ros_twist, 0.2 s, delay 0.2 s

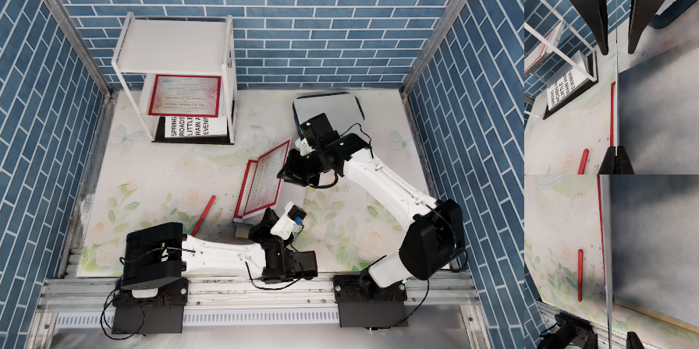R 277 -67 180, 11 56 -82, -20 -80 -57, 20. L 182 -23 155, 94 2 -34, -19 -79 -58, 2. Camera -123 17 963, 46 -3 -89, -2 -100 2

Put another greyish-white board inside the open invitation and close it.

right_twist: {linear: {x: 0.054, y: -0.096, z: -0.001}, angular: {x: 0.14, y: -0.20, z: -0.50}}
right_gripper: {position: 0.031}
left_twist: {linear: {x: 0.005, y: 0.002, z: 0.010}, angular: {x: -0.05, y: -0.03, z: 0.01}}
left_gripper: {position: 0.000}
